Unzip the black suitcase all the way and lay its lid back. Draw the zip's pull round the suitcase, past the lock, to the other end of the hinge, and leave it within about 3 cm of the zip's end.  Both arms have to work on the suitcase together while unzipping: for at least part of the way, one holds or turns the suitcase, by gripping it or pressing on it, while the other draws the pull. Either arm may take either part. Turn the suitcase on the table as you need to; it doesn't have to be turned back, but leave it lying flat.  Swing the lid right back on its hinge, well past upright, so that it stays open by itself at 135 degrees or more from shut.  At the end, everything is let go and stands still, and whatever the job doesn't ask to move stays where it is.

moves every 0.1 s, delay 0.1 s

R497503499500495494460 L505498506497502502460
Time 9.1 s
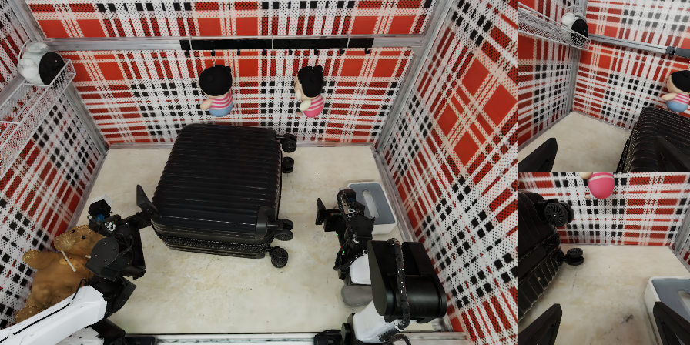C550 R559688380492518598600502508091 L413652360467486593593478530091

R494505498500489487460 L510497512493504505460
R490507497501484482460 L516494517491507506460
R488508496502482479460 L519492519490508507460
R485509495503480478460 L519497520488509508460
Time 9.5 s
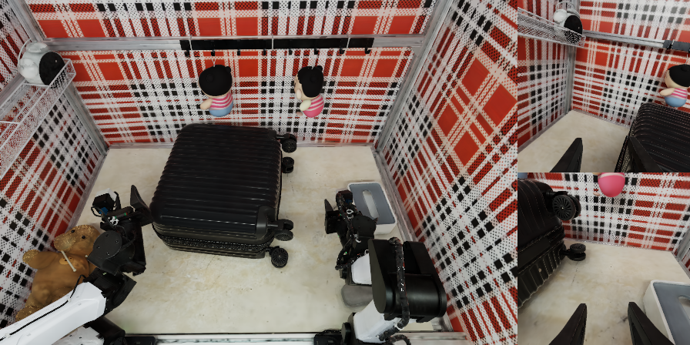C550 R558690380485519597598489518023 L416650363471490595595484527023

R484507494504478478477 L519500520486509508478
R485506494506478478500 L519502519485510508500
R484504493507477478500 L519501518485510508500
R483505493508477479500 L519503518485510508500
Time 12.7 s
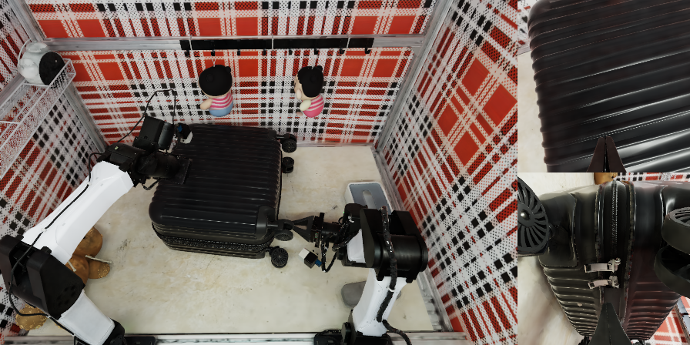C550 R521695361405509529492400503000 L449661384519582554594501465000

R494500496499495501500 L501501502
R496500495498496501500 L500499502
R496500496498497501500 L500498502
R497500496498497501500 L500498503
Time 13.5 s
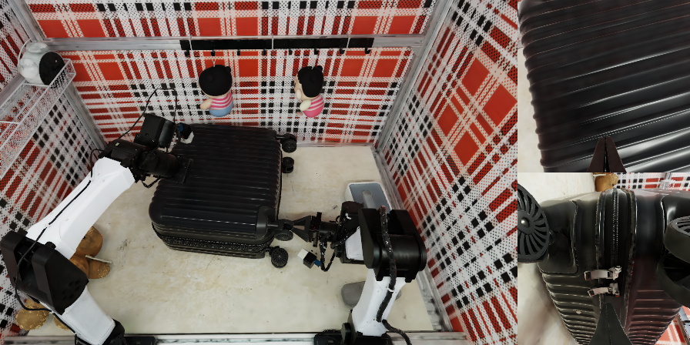C550 R520695360404508525492400504000 L449661384520583552593500465000

hold
hold
hold
hold
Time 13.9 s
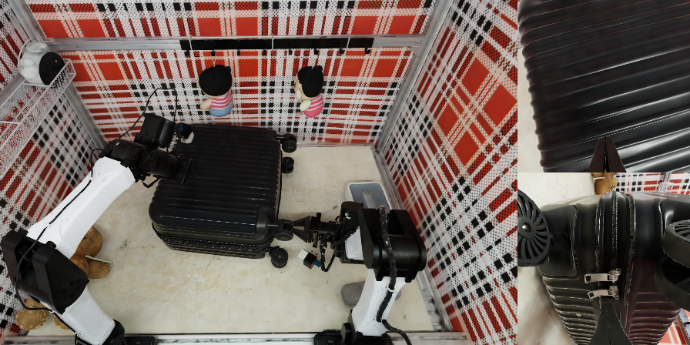C550 R520695360403508524492400504000 L449662384520583552593500464000

L500503500
L500505500
L500508500
L499510500
L500512500
L500510501
L501509502
L501508502
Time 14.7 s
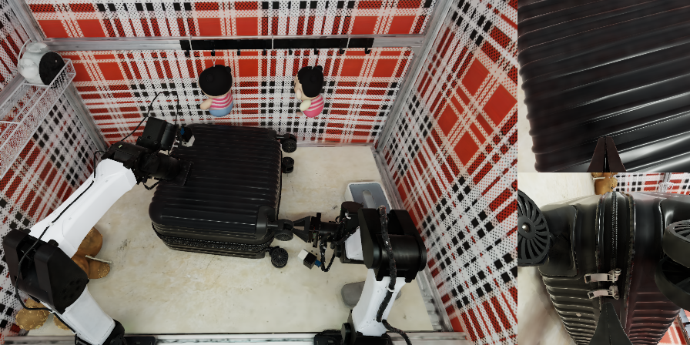C550 R520695360403508524492400504000 L449665384520584550593500464000

L500508501
L500507501
L500506501
L500500500500500500500
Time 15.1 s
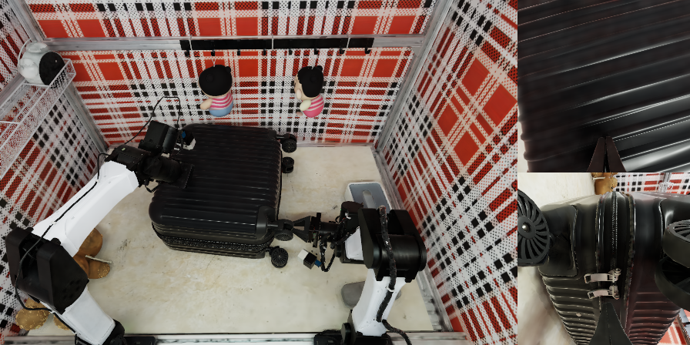C550 R520695360403508524492400504000 L449668384520584550593500464000

L500500500
hold
hold
hold
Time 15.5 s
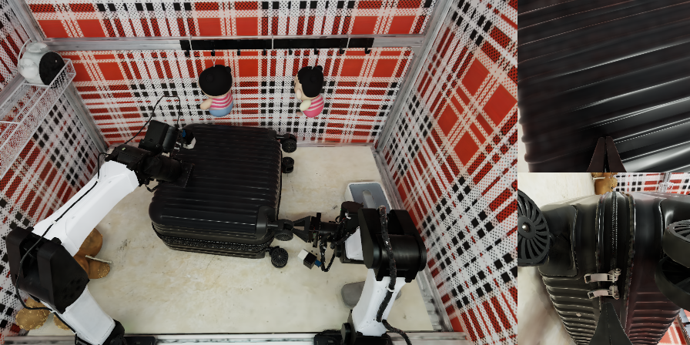C550 R520695360403508524492400504000 L449668384520584550593500464000

hold
hold
hold
R495502501 L500504500
R491504502500500499500 L500507500
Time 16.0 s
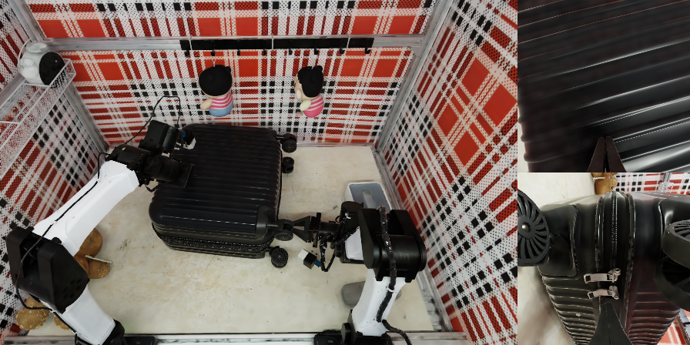C550 R520695360403508524492400503000 L449668384519584550593500464000

R487506502 L500510500
R487510502497500498500 L500513500
R491511503496501498500 L500514500
R493511504496502498500 L499516498
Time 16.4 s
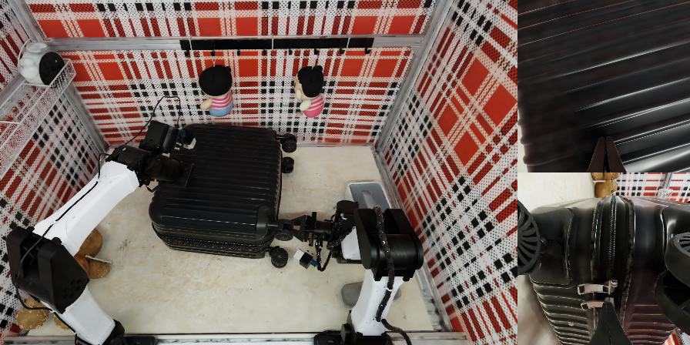C550 R516694360403508522491400499000 L449668385520583551593500464000

R493512503495502498500 L499520497
R494512502495502498500 L499520496
R493512502495502498500 L499520496
R493511503495502498500 L498520496497500501500
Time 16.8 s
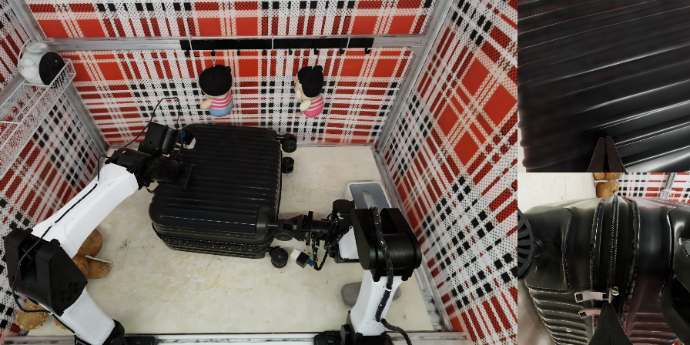C550 R514694360403509522490400499000 L449668385521582553593500464000

R494511503495501499500 L498521496496500501500
R497510503495501499500 L498521495496500502500
R497510503495501499500 L498520495495500502500
R497510503495502499500 L498520495495500502500
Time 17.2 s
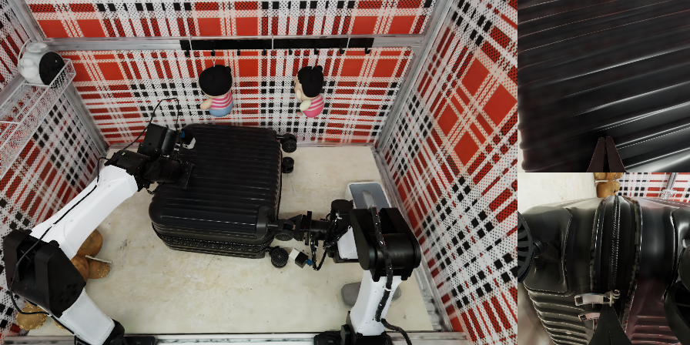C550 R513694360403510522490401499000 L449668386522581555593499464000

R497510503495502499500 L498520494494500502500
R497510502495502499500 L498520494494500503500
R497510502495501499500 L498520494494500503500
R496510502495501499500 L498520494494500503500
R496510496494502498500 L498520494494500503500
R495510491494503497500 L498520494494500503500
R494510485493505496500 L498520494494500503500
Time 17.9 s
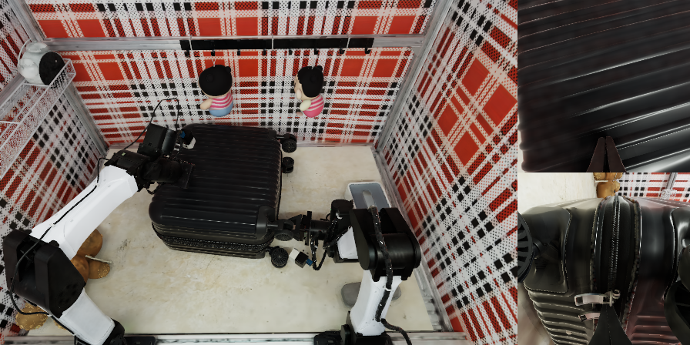C550 R513694360403510522490401499000 L449668386522581555593499464000

R494510479492507495500 L498520494494500503500
R493511477492509493500 L498520494494500503500
R493511476491511493500 L498520494494500503500
R493511478491512492500 L498520494494500503500
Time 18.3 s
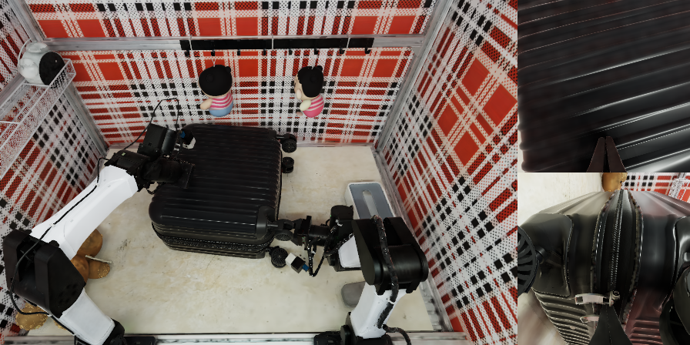C550 R513694357407517534483401501000 L449668386522581555593499464000

R492511478490512493500 L498520494494500503500
R491512479489512493500 L498520494494500503500
R490513478488511494500 L498520494494500502500
R488513477487509495500 L498520494494500502500
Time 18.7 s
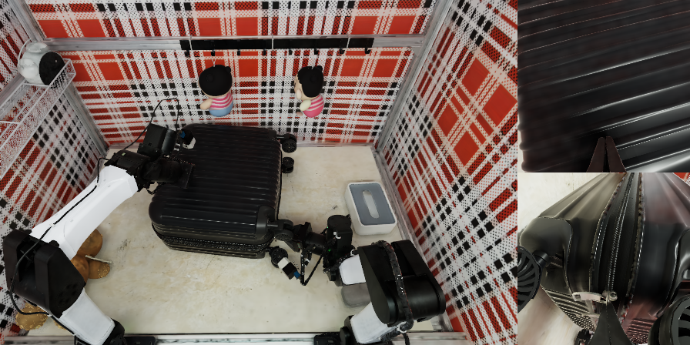C550 R513694354417525550475403507000 L449668386522581555593499464000

R487514476487508495500 L498520494494500502500
R487515477487508495500 L498520494494500503500
R489514482488510495500 L499520493494500502500
R494514488489513495500 L499520493494500502500
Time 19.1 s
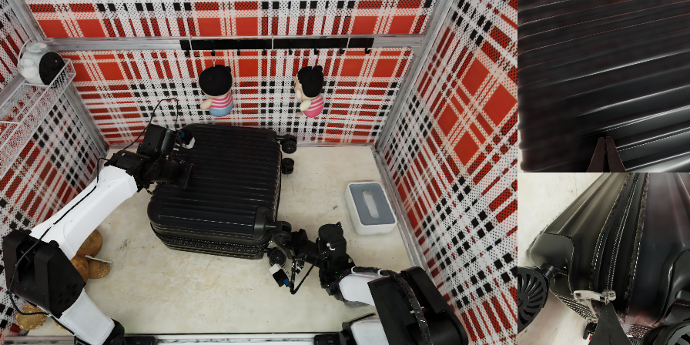C550 R509694349422532554472405515000 L449668386521580556594500465000

R498512492490514495500 L499519493493500502500
R497511493492513495500 L500520493493501502500
R495510493493512495500 L500520492493501502500
R494509493494511496500 L500520492493501502500
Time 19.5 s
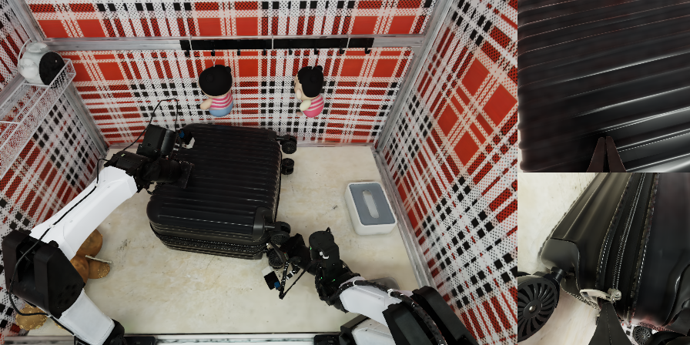C550 R508695347433539563470408525000 L449668387521580556594500465000

R495507493495511497500 L500520492493501502500
R495506494496512498500 L500520492493501502500
R499505498497515499500 L500520492493501502500
R500504500498516500500 L500520492493501502500
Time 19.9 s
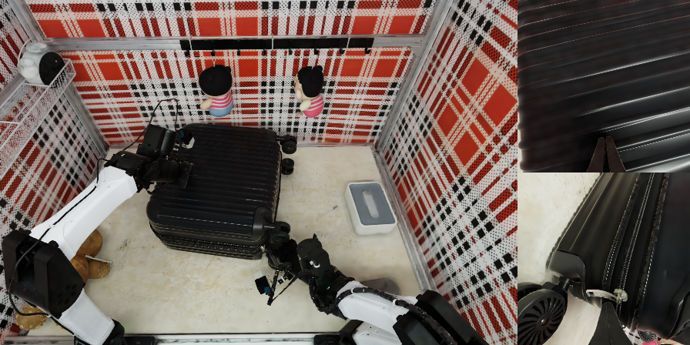C550 R505697344439542567470409530000 L449668387521580556594500465000

R502503501498517501500 L500520492493501502500
R502503501499518501500 L500520492493501502500
R501503501499518501500 L500520492493501502500
R500502502500519502500 L500520492493501502500
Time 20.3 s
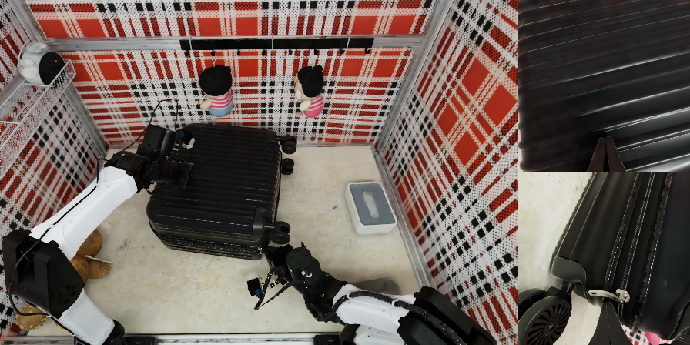C550 R504698342448543574473410534000 L449668387521580556594500465000

R500499504502519503500 L500520492493501502500
R499497505504520504500 L500520492493501502500
R499494506505520505500 L500520492493501502500
R498491507507521506500 L500520492493501502500
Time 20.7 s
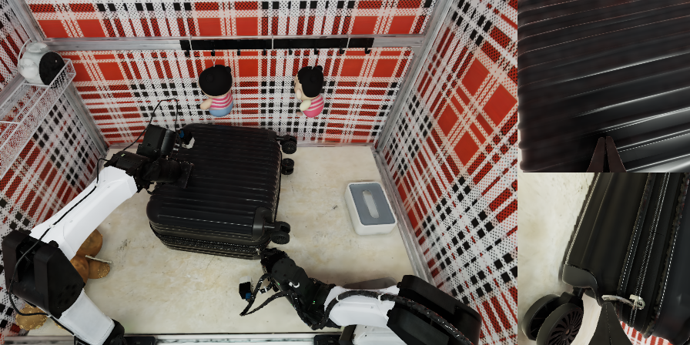C550 R502700340458544579475410537000 L449668387521580556594500465000

R498488507508521507500 L500520492493501502500
R498488508507517507500 L500520492493501502500
R498487508507516508500 L500520492493501502500
R497488507508517508500 L500520492493501502500
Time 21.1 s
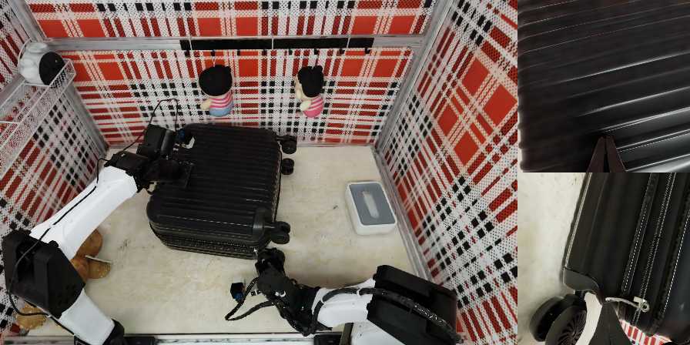C550 R501700340468541586480409536000 L449668387521580556594500465000

R495488506508515508500 L500520492493501502500
R497488507507512508500 L500520492493501502500
R500488507506509508500 L500520492493501502500
R500488507505507507500 L500520492493501502500
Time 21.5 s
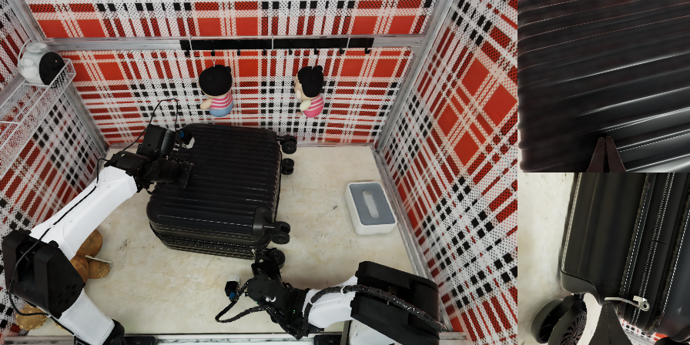C550 R500700340475537589484407534000 L449668387521580556594500465000

R500490506504506506500 L500520492493501502500
R500492505503505505500 L500520492493501502500
R500495503502504504500 L500520492493501502500
R500498501501502502500 L500520492493501502500
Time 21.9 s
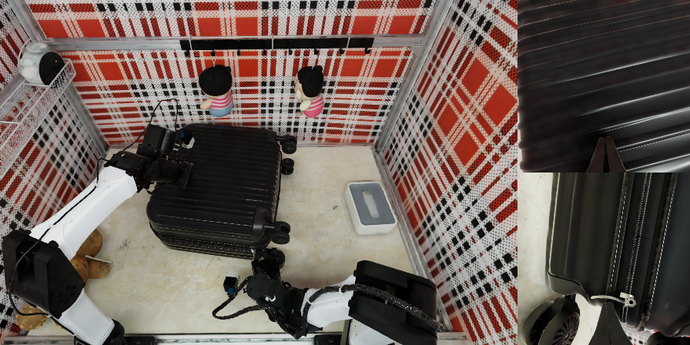C550 R500697342477533592490406532000 L449668387521580556594500465000

L500520492493501502500
L500520492493501502500
L500520492493501502500
L500519492493501502500
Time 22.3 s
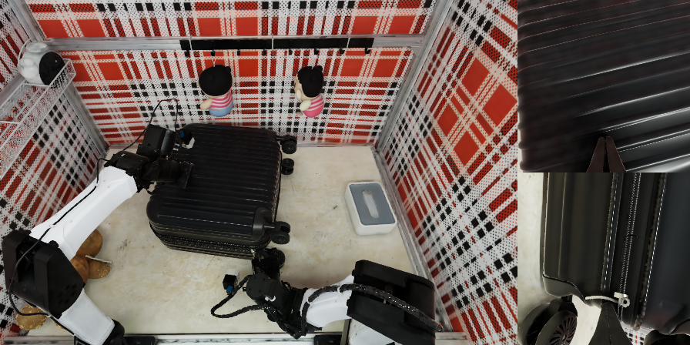C550 R500697342478532592492405531000 L449668387521580556594500465000

L500520492493501502500
L500520492493501502500
L500520492493501502500
L500520492493501502500
L500520492493501502500
R502498491 L498505489495500501500
R505495482 L496491485498500501500
R507492478500500500500 L494480483500500500500
R504483477499501507500 L490474481501503500500
R502480477497502511500 L486467481502505500500
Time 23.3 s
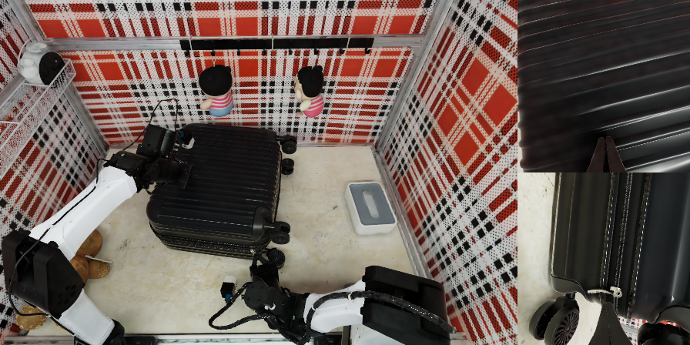C550 R498693335473531591494405531000 L448668385521581555593500464000

R495473482496502515500 L484464487505508500500
R488467488495502518500 L484460493508509499500
R490472495495502515500 L490459497511509499500
R492472497494502516500 L492457499513511498500
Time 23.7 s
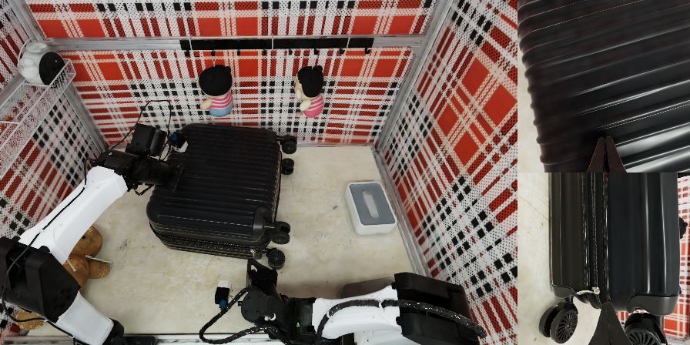C550 R493683330466529589511407535000 L442667382522584550591501459000

R492469498493502517500 L492455500514512498500
R493474498494501515500 L493458501513510498500
R491470501492500516500 L493459500513510498500
R492469505491500516500 L493460500513512499500
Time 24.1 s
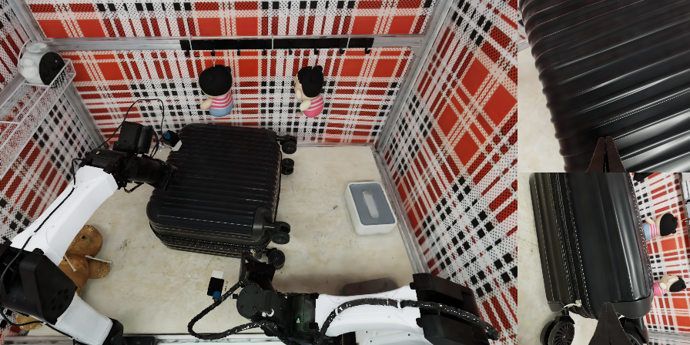C550 R490674330463528589526412539000 L439665382526583550587502451000

R493471506491501514500 L493460500513511499500
R496468513491502515500 L490460500514512499500
R500470519489503514500 L490461500514513499500
R502470522489503513500 L489462500514513499500
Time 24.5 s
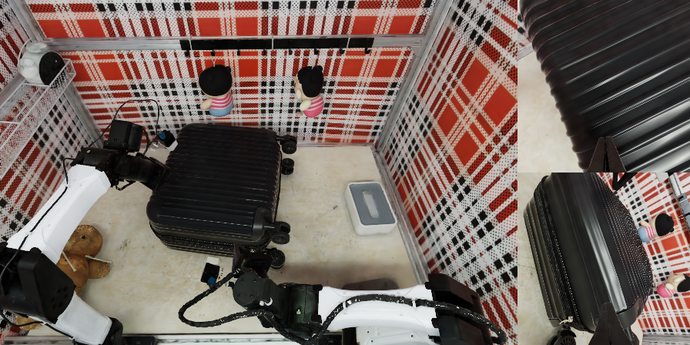C550 R487664333460529587540420545000 L434664382530582549582504444000

R505471527488504511500 L488464499515514500500
R507476530487503508500 L488465499515515500500
R511481535486503505500 L487466499515515501500
R507492524489501502500 L493468498513512500500
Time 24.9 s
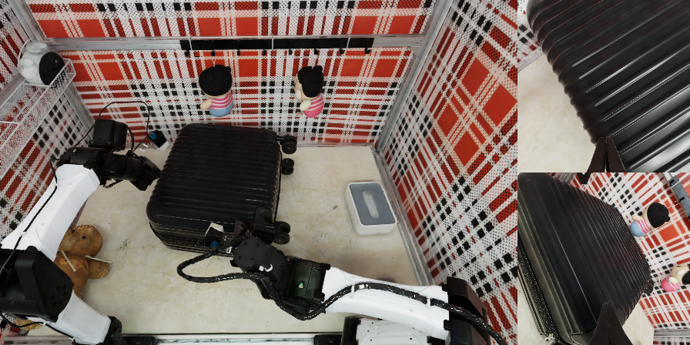C550 R489652344463533587553431549000 L428664383534580549576508436000

R508502523488499499500 L494470498513512501500
R511507525486499497500 L494471499513512501500
R516504535485500497500 L489473500513512501500
R512501526488500499500 L492474500512509501500
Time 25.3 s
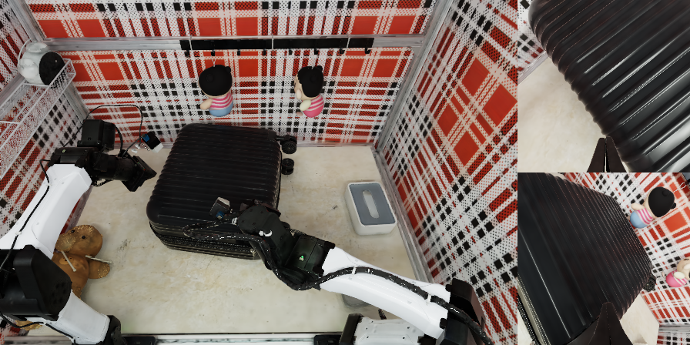C550 R493651355467543584555436554000 L424663383537579549570512429000

R512503523488497499500 L493477500512510501500
R514507523486495498500 L493479500512511502500
R519506532485496497500 L489482500512511502500
R515505523488496497500 L492483500510509501500
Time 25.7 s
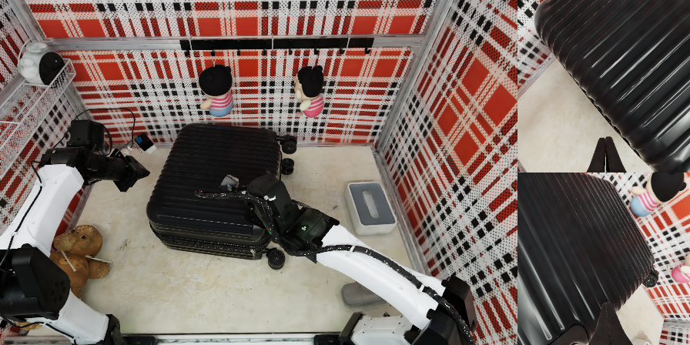C550 R498650364468551580556441559000 L420662383538577551565516426000

R513507519488493498500 L494488500509509502500
R516509519486491499500 L494491500508510502500
R521508528485491500500 L490495500508511503500
R517507521488492500500 L492494500507509502500
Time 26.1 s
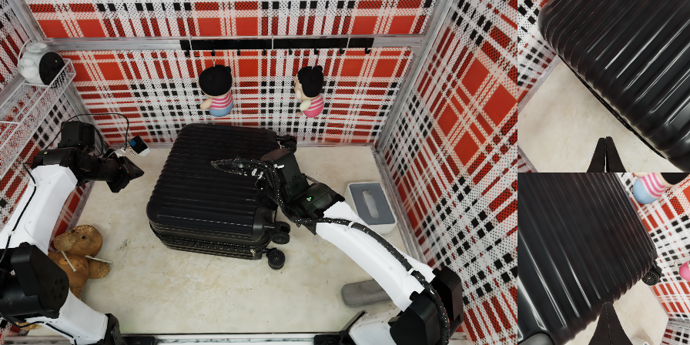C550 R506651376469561573555449566000 L415663383540576551558522422000

R514509516488489501500 L494495500507510503500
R515511514487487503500 L495496500507511503500
R521510522486487505500 L492499500507512503500
R518508516489490504500 L494497500506510502500
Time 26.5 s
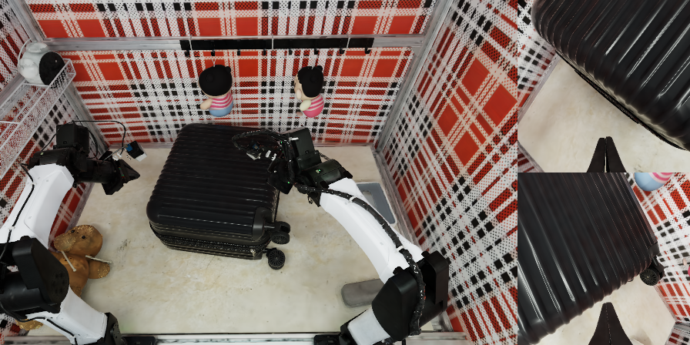C550 R513653386464568565553457574000 L411667383541577549551526418000

R514511513488487507500 L496499499506511502500
R512513512487485510500 L498500498507513502500
R515512516488485511500 L497501498506513502500
R520517520487485514500 L498505497506515501500
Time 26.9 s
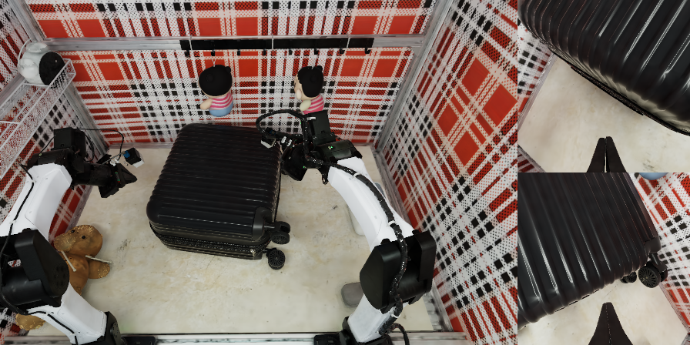C550 R520656395456571555550469581000 L409671383543578546542528414000

R516520517487482517500 L500507496506517500500
R507515509490484516500 L503503496506515499500
R504517507490483518500 L508504494505516495500
R501518507490482521500 L512504492505517492500
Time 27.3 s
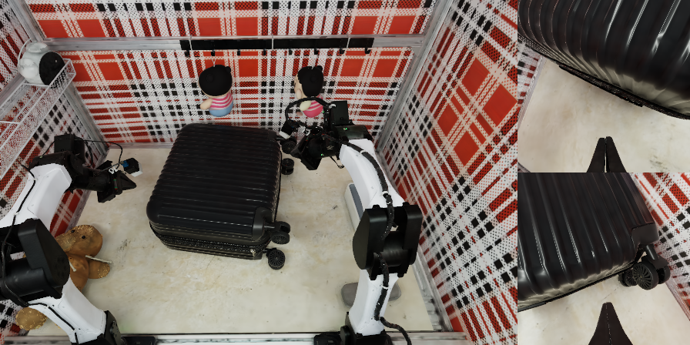C550 R527664403443570542545484588000 L407677382548578541530529409000

R495519512492481525500 L516506489503518485500
R494526511491482526500 L519506486502516480500
R494519500493486521500 L516499489502512483500
R491511499495487520500 L517493489502509480500
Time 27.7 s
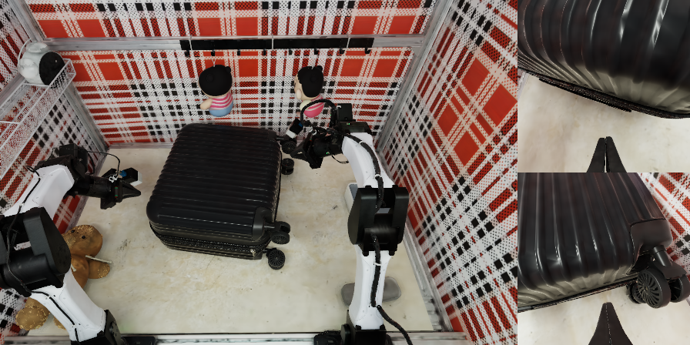C550 R526674411426560528534498594000 L410685379563571531520523405000

R491505498497489519500 L516487491502506478500
R493500500498491517500 L513486492501504481500
R494507498497492516500 L512487491499502480500
R496508497496493515500 L511485492499501480500
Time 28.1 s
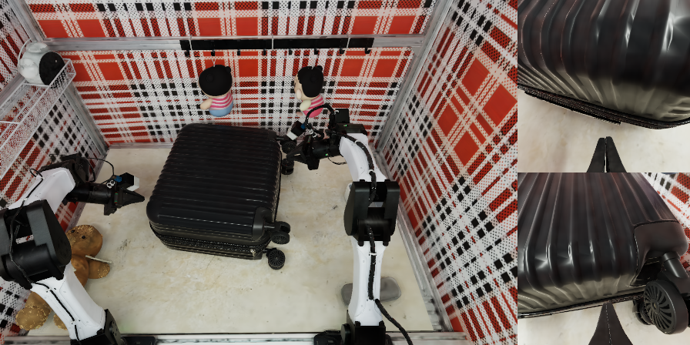C550 R523676412417551521526502597000 L413686376574561527519519404000

R498506498497494514500 L511485492499500480500
R500503497497495511500 L508485494499499484500
R500501497497496511500 L508484495500499486500
R500501497497496510500 L507483496500499486500
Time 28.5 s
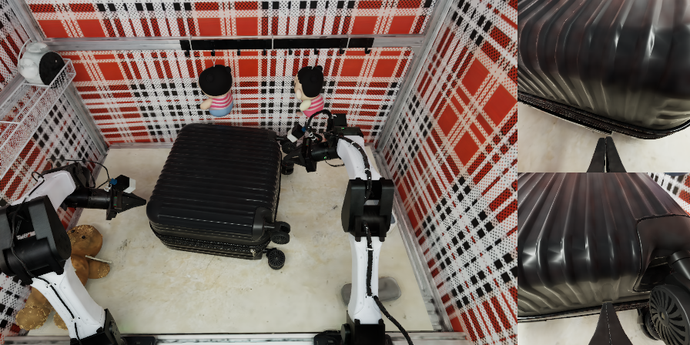C550 R521679414413545517521504598000 L415687374582552525521513403000

R500503497496496511500 L506484496499499485500
R501506497496496511500 L506486495498498485500
R501506496495497511500 L506485495499498485500
R502503495495498509500 L505483496500498489500
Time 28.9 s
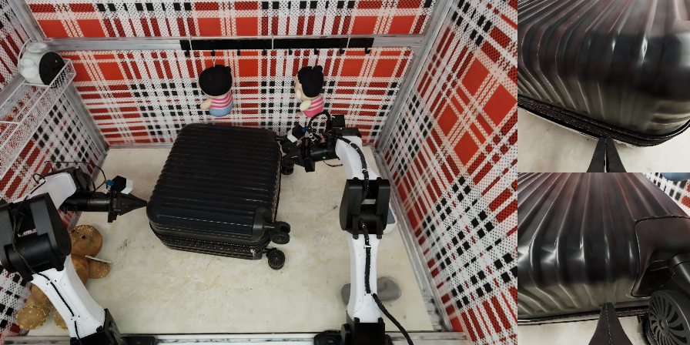C550 R520681415410541514518505598000 L416687373587543524523508403000

R503499495496498508500 L504483499501499492500
R504496495497499507500 L503484500501499494500
R504497495497499506500 L502485500501499495500
R504499494496499506500 L502485501501499495500
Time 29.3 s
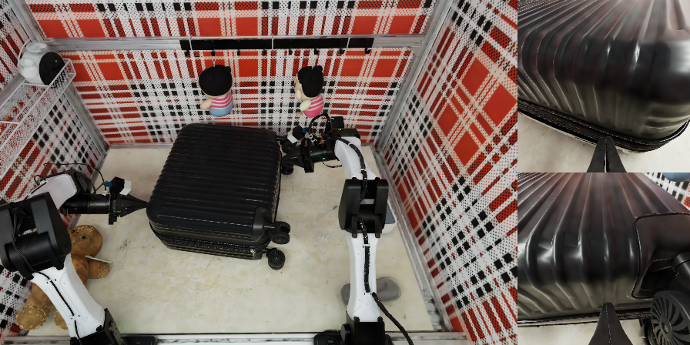C550 R520681415409539513517505598000 L417686372589540524523507403000

R504499494496499506500 L501486501501499496500
R504499495496500505500 L500489502
R503500497497500503500 L499492502
L500496501
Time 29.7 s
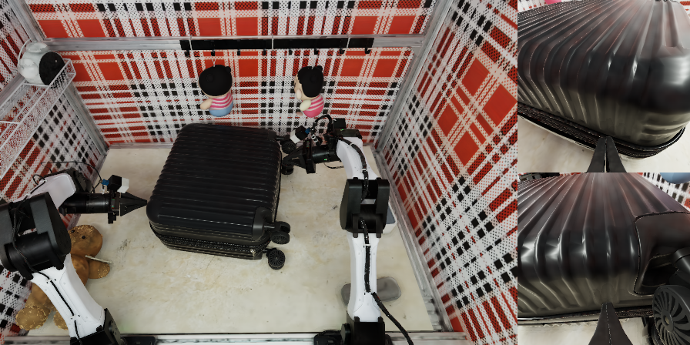C550 R521681414407536513516508598000 L417683372590536525524506403000

R499501498 L500498501
R499502500
R499501500
hold
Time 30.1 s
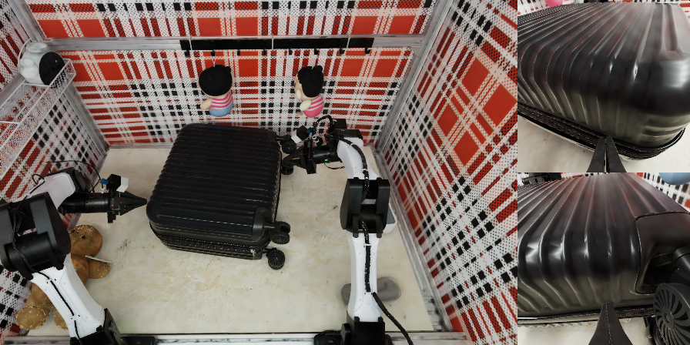C550 R521681413407535512516509598000 L417683372590536525524506403000

hold
hold
R492499499501499500500 L506500499
R484500497501497501500 L513501498499501500500
R476501494501496501500 L519502497498502499500
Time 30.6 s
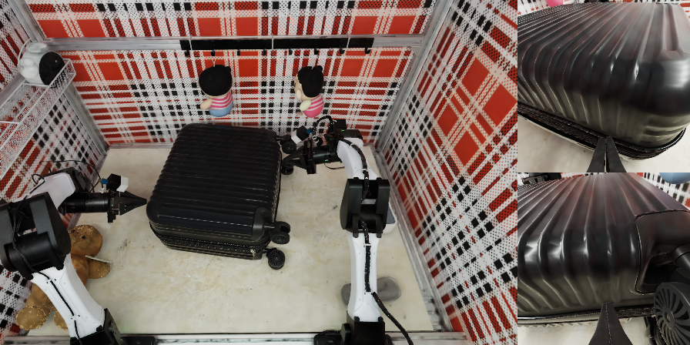C550 R521681414407535512516509598000 L417683373590536525525506403000

R469501492500495502500 L524502496497502498500
R467500491500494502500 L526502495496503497500
R459497489501492502500 L526501494496503497500
R460497489501491503500 L527501489495504496500
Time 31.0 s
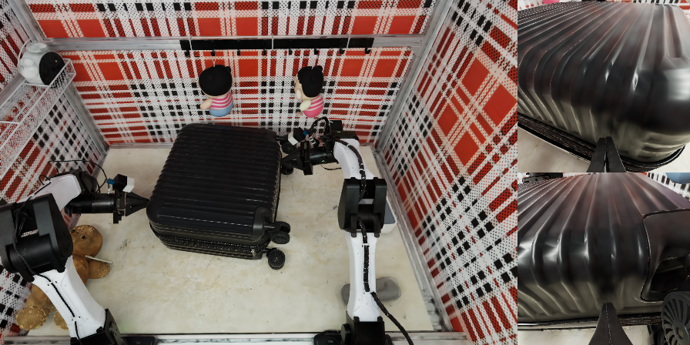C550 R519682413406533510514509599000 L421684372590536524525502403000

R459496489502490503500 L529501483493505496500
R459496489502490503500 L529500477492506496500
R460496489503490503500 L530499470490507495500
R459495489503490503500 L530499465489508495500
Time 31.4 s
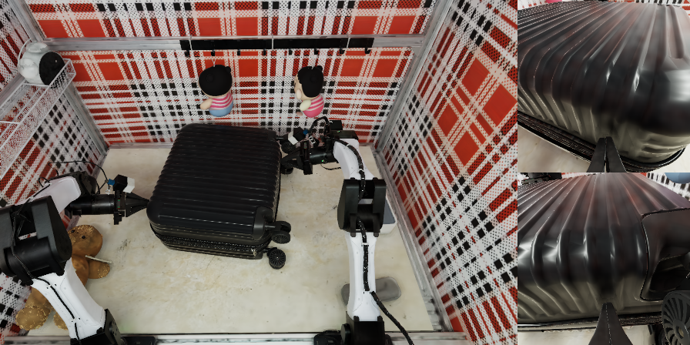C550 R519682414406534510514509599000 L422684371590536525526502404000

R459495488502490503500 L531498461488509495500
R459495487501490504500 L533498458488509495500
R460495486501490504500 L534498457488509495500
R459496486500490504500 L533498456488509495500
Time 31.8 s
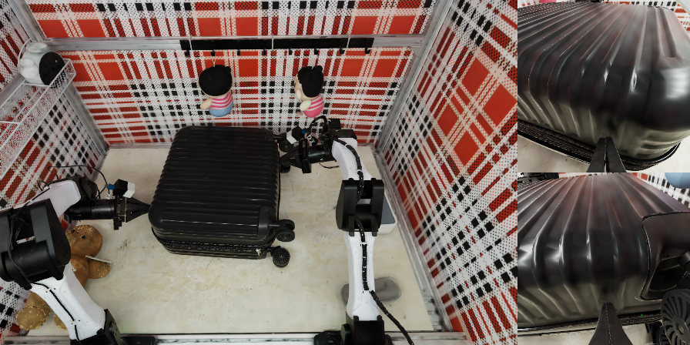C550 R517682415406533510512506599000 L423684366590536523525500403000

R458497485500490504500 L533498458489510496500
R459497485499490504500 L532497458490510496500
R458497484498490504500 L532498458490510496500
R457497483498490505500 L533497458491510495500
